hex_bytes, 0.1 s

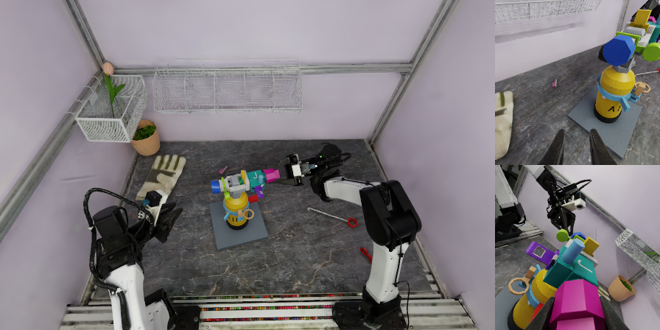R 75 614 462, -96 -1 -27, -21 -59 78, 44. L -213 649 361, 56 29 77, 81 1 -59, 23. Camera 878, 0 77 63, 100 0 0

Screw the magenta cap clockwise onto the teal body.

7FB8038017FC802A05FFF800800800800800800C1C
